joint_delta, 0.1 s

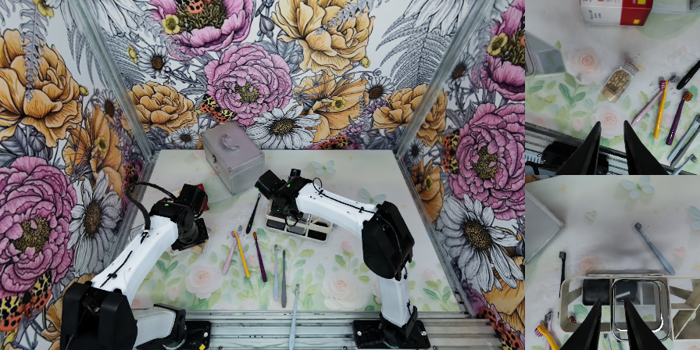R joints 46 117 96 -55 28 59, 364 -40 126, 50 -18 -85, -29 -96 3, 31. L joints -13 72 54 -60 -8 -33, 238 270 128, 24 8 -97, 35 -94 1, 30. Camera -140 55 883, 65 0 -76, 0 -100 0

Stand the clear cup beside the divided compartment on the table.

R501504485518500511501 L500500500500500500501
